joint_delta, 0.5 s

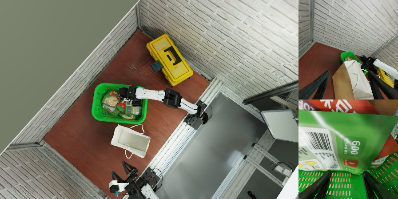R joints 26 132 113 -76 3 -13, 387 -123 45, -6 -8 -99, 63 -77 2, 69. L joints -5 29 66 -48 9 -27, 185 258 393, 95 -23 -21, -11 -87 47, 88. Camera 171 26 1443, 11 -14 -98, -78 -62 0

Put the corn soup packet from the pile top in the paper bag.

R497510501485466484500
